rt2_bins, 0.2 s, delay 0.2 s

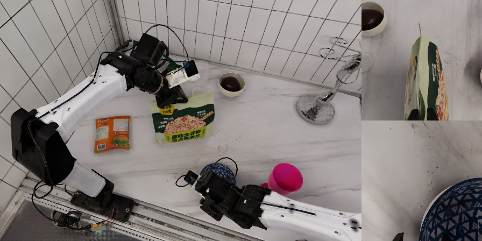R 114 -20 59, 32 34 -88, 93 -32 21, 35. L 322 131 234, 34 -60 -72, -87 -50 1, 9. Camera -120 6 808, 53 16 -84, 30 -95 1

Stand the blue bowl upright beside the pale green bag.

0 128 128 128 127 128 128 255 128 128 128 128 128 128 255
